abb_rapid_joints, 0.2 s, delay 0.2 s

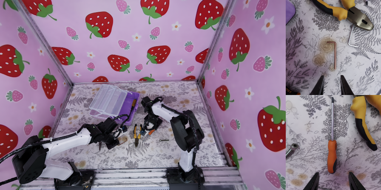R joints 30 104 72 -58 0 -109, 283 -144 65, 0 0 -100, 66 75 0, 50. L joints -45 82 44 -33 5 14, 190 88 57, 15 -29 -95, -87 -50 1, 27. Camera -121 -100 900, 63 2 -78, -2 -100 -3
T_ROB_R: MoveAbsJ [30.3,104.3,72.0,-57.8,-0.4,-109.1], vmax, fine, tool0;
T_ROB_R: g_MoveTo 49.6;
T_ROB_L: MoveAbsJ [-45.2,81.8,43.6,-33.2,4.9,13.7], vmax, fine, tool0;
T_ROB_L: g_MoveTo 26.7;

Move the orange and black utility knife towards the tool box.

T_ROB_R: MoveAbsJ [30.3,103.9,72.0,-58.3,0.1,-109.4], vmax, fine, tool0;
T_ROB_R: g_MoveTo 49.9;
T_ROB_L: MoveAbsJ [-46.9,82.6,45.3,-33.1,3.7,12.4], vmax, fine, tool0;
T_ROB_L: g_MoveTo 26.4;
